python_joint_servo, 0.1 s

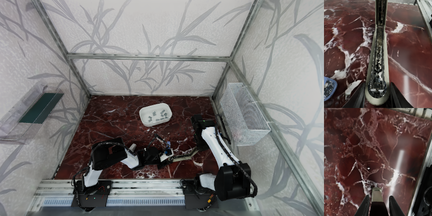R joints 7 73 57 -75 18 84, 195 -331 137, 2 -30 -95, -97 -22 5, 27. L joints -66 120 43 48 9 4, 160 -141 13, 18 -85 -49, -97 -23 3, 38. Camera -130 -64 901, 63 -2 -78, -1 -100 3
right.servo_j([0.123, 1.280, 1.001, -1.316, 0.314, 1.468])
right.gripper.move(0.027)
left.servo_j([-1.152, 2.089, 0.742, 0.834, 0.161, 0.072])
left.gripper.move(0.038)

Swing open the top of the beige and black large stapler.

right.servo_j([0.087, 1.284, 0.951, -1.219, 0.415, 1.466])
right.gripper.move(0.017)
left.servo_j([-1.150, 2.083, 0.716, 0.831, 0.153, 0.091])
left.gripper.move(0.026)
